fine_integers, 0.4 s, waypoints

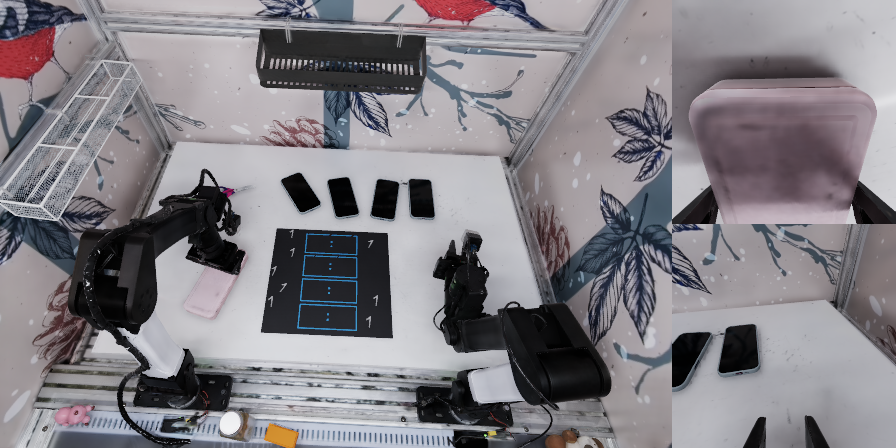R 341 -309 115, 96 -19 -20, -20 -98 -1, 26. L 293 283 34, -1 -1 -100, -28 -96 2, 83. Camera -113 -13 872, 55 1 -83, 5 -100 2
34077,-30864,11485,23299,-2391,19072,2572,29308,28308,3430,30961,-4362,-72,8329

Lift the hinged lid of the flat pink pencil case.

30542,-19932,10405,25121,1900,19860,0,29533,28870,5191,27922,-3953,-668,7938
